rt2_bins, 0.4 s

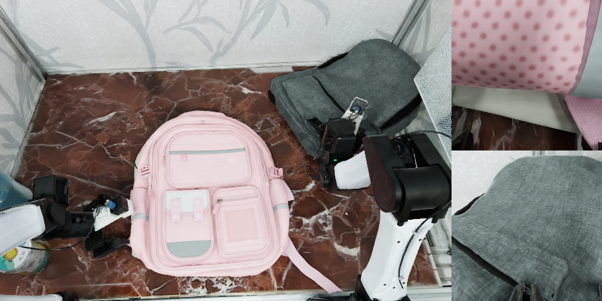R 474 -377 70, 81 -53 -26, -55 -84 0, 9. L 216 233 22, 17 -64 -75, -96 -28 2, 88. Camera -7 -26 789, 48 0 -87, -4 -100 -2

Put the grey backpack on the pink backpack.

0 128 128 128 128 128 128 255 129 127 128 127 127 128 13
